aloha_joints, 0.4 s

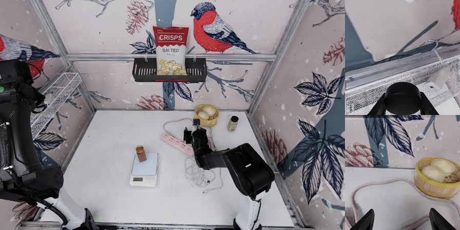R joints 26 110 48 46 21 5, 478 -136 117, 97 9 -25, 9 -100 0, 74. L joints 23 102 136 -77 -30 -38, 339 536 412, 39 71 -59, 92 -36 17, 42. Camera -88 -37 802, 70 2 -71, 2 -100 -1
[0.398, 1.773, 2.381, -1.348, -0.520, -0.658, 0.45, 0.453, 1.913, 0.845, 0.811, 0.360, 0.082, 0.78]

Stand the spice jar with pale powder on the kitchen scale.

[0.401, 1.762, 2.359, -1.344, -0.521, -0.658, 0.00, 0.256, 1.873, 0.796, 0.788, 0.154, 0.026, 0.80]
